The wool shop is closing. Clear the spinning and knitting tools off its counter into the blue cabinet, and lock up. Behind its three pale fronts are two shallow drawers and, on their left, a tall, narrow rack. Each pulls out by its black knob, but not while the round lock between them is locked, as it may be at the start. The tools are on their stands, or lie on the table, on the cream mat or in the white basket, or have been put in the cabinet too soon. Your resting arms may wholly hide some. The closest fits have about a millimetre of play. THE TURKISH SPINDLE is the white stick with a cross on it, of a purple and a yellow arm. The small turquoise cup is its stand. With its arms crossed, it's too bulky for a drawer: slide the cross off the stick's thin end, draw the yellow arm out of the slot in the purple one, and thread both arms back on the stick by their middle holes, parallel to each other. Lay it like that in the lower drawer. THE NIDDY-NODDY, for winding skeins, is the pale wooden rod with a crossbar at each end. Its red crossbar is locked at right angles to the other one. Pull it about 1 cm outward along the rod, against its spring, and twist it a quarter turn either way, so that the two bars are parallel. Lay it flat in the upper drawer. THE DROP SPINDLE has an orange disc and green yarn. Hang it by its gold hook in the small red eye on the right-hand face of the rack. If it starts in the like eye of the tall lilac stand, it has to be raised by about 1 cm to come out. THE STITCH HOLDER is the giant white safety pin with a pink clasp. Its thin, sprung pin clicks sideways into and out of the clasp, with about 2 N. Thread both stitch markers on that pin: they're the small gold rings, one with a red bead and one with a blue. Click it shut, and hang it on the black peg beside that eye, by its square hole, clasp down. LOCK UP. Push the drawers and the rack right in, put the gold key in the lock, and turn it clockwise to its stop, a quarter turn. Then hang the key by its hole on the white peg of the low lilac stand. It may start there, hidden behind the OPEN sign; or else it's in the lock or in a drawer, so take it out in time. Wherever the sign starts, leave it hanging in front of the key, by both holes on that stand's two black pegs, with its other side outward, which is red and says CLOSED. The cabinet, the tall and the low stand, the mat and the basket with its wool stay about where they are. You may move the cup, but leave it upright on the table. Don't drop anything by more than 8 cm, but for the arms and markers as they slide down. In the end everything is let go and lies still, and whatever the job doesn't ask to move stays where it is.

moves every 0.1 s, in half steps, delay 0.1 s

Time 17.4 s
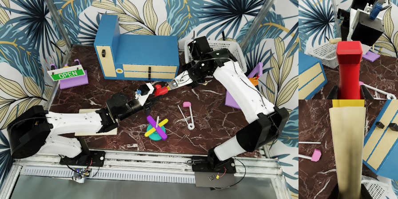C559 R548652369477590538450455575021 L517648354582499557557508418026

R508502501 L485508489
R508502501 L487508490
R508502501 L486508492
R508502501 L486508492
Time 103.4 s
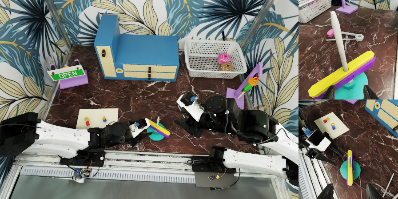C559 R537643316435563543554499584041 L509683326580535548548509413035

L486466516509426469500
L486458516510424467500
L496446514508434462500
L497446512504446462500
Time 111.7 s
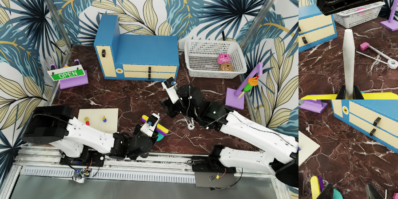C559 R524660346453560565580496560041 L513674333548526584585508448007

R491526570506530507500 L453458523504478500494
R488538582503534503500 L440446526505474498494
R494532563501528503500 L455452524504478495494
R496528564503528503500 L445454526504474495494
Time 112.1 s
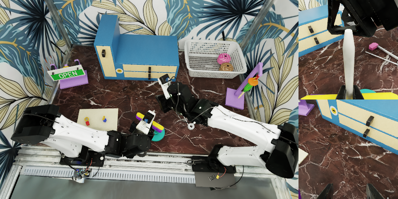C559 R521667355462561569586496551041 L506669335542526587588511454007

R493520571506530507500 L434456532503470497494
R487530584507534505500 L420448537504466495494
R493518567505528504500 L438454532505470493494
R492510568506528507495 L434456530505470493494
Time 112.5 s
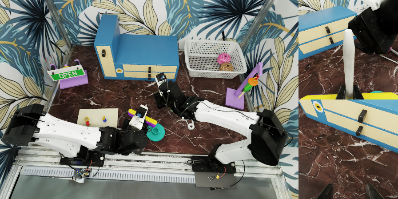C559 R519675364472563573591494541041 L497664338532527591593510465007

R489508574508530508495 L430458530504468495494
R486522586507534505500 L417446535505464493494
R494522563505528502500 L435450528506470492494
R496522564505530502500 L433452527506470492494
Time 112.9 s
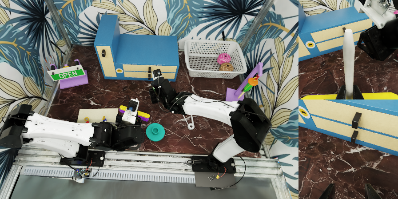C559 R515680373480562576595495530037 L487659342520527594597509477007

R495516572507532505500 L428454530508470492494
R487524588507534505500 L417444535507464490494
R497524566505528504500 L435450528509472489494
R497526562503528503500 L437448529509472489494
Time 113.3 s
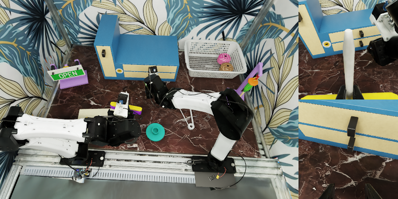C559 R512685383488561578598495518037 L477654345509527596599506489007

R493526565505528504500 L432450529511470490494
R484532580505530504500 L420440537512464488494
R498532558502524501500 L440446526512472488494
R506532551500522500500 L441450524512474492494
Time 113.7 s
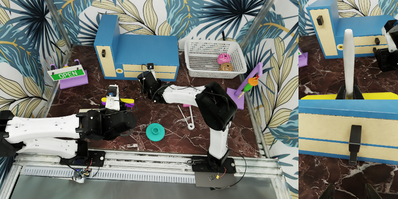C559 R507690392495560580600497509037 L467649349497526597600502503007

R510524546502518501500 L445456522511476496494
R509524550503518499500 L441456524511474496494
R514532543501516498500 L447454521512478497494
R513528534499514497500 L459460515512482499494
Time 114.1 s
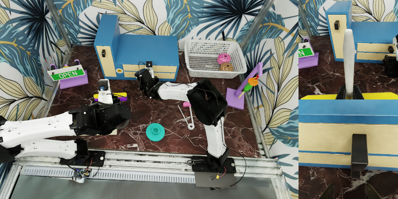C559 R506693398498560580600498503037 L460646352488525596599500513007

R512520532501512498500 L466464513511484500494
R513516530501510498500 L470466513508486501494
R515518526502508496500 L471468511508488501494
R516522524500508496500 L474468510509488500494
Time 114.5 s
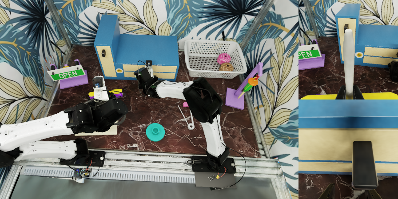C559 R506695402500560580600499501037 L456644353482524595598501518007

R514520524500506496500 L476470509509490500494
R513516521502506496500 L483472508509490500494
R513514521502506496500 L489474506508492497494
R511516520 L494474504509494495494
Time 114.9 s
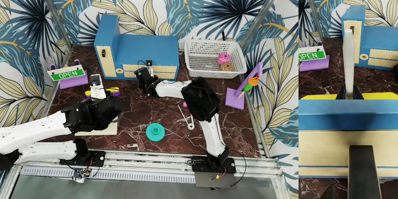C559 R506697404501560580600499500037 L453643353480524595598501520007

R512514518 L494476504508494497494
R513512515 L494478504508494497494
R512510512 L494478504508494497494
R510508511 L494480504508494497494
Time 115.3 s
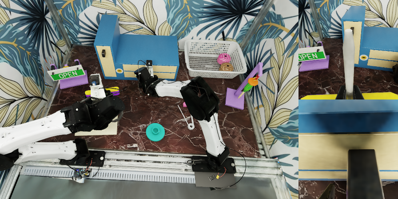C559 R506697405501559580600499499037 L453642354479523595598500521007

R510508511 L497486503507496499494
R511508509 L499492502
R511506505 L499496502
R505502502
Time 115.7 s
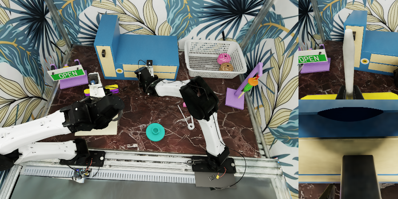C559 R507698406503559580600498498037 L453640354478520595597499523007

hold
L500504500
L500506500
L500508500
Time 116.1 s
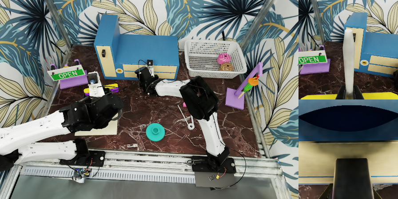C559 R508698406504559581600497497037 L452639354478520596597498523007

L500508500
L501508498
L501506498
L501504498
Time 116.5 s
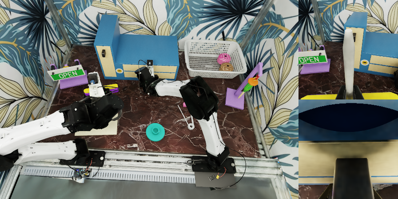C559 R508698406504559581600497497037 L452640354478520595597499523007

L501504498
L501504498
L501504498
hold
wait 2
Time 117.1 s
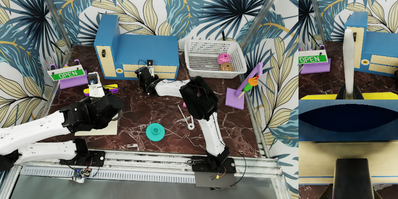C559 R508698406504559581600497497037 L452640354477520595597499523007

hold
hold
R501500498500500500463
R501500498500500500463
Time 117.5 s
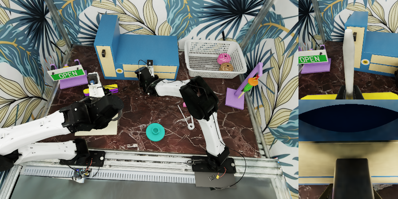C559 R508698406504559581600497497017 L452640354477520595597499523007

R500500500500500500484
R498500499499498502487
R498500499499498502487
R498500499499498502486
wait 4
R498500490
R498500484
R501500463500500500490
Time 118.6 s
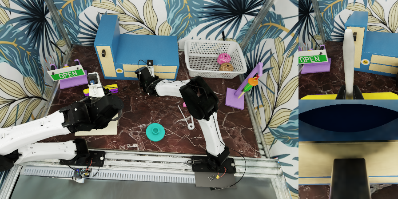C559 R508698406504559581600498497014 L452640354477520595597499523007

R505500443
R506500417499502497490
R506500402
R507500415
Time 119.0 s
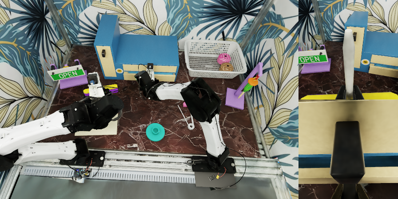C559 R508698397503558581600498497014 L452640354477520595597499523007

R509500414498502495490
R511500411496502494490
R511502405496502494490
R510502397496502494490
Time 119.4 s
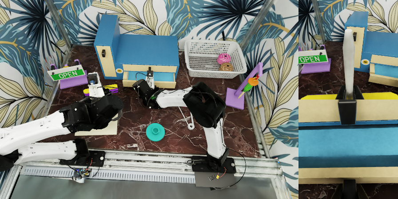C559 R507698385503558581600498497014 L452640354477520595597499523007

R511502396497502492490
R512504398497502492490
R510502397496502494490
R508502397496500494490
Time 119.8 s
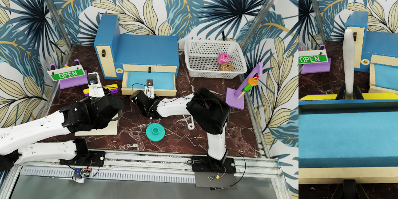C559 R507698372504558581600498497014 L452640354477520595597499523007

R509502414495500496490
R506500422
R503500429496500498490
R503500438
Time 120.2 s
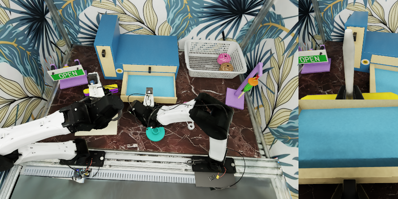C559 R507698361504558581600498497014 L452640354477520595597499523007

R504498447
R504498467
R503498479
R504498486
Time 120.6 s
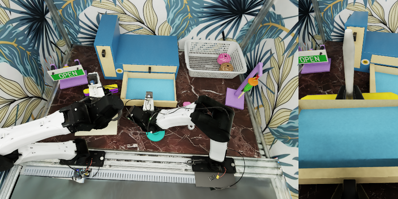C559 R507698358504558581600498497014 L452640354477520595597499523007

R504498491
R504498491
R502498490
R503498488496500498523
R502498490496500498523
R504498491498500499520
R505494493
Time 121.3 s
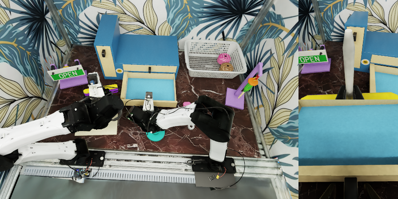C559 R507699357503560580600498498036 L452640354477520595597499523007

R506492496
R506492496
R506490501
R505490502
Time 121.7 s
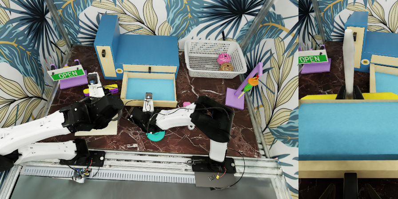C559 R507700356503561579600497498036 L452640354477520595597499523007

R505490502503502499500
R508494501
R510494491501500494500
R512494483500500491500
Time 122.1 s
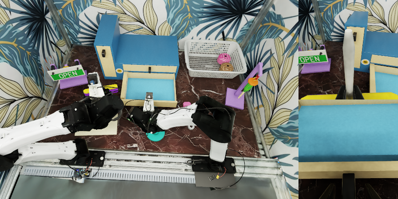C559 R507698356504560580600497497036 L452640354477520595597499523007

R507484468501500494500
R502474460501500498500
R498468464501502503500
R497468472502502505500
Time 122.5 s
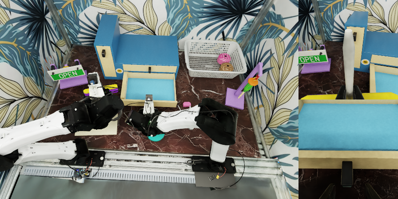C559 R507695350503560580600496499036 L452640354477520595597499523007

R499480487
R502492495
hold
hold
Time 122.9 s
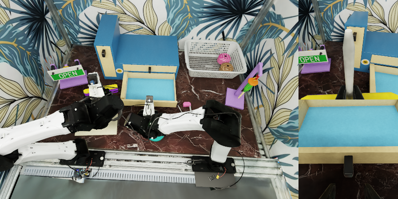C559 R507693348503560580600498498036 L452640354477520595597499523007

hold
R497498503
R497498503
hold
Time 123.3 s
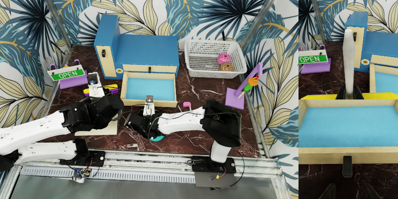C559 R507692348503559580600498498036 L452640354477520595597499523007

hold
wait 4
L513506506496508500494
L526510509489514500494
L538520517483524508494
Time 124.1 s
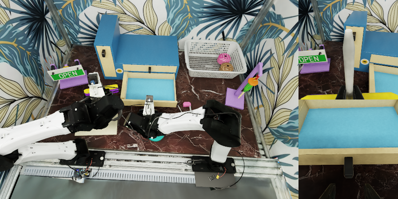C559 R507692348503559581600498497036 L454641354480522596598500520007

L543524521479528517494
L545528526475534526494
L551530527473538532494
L555530529473540532494
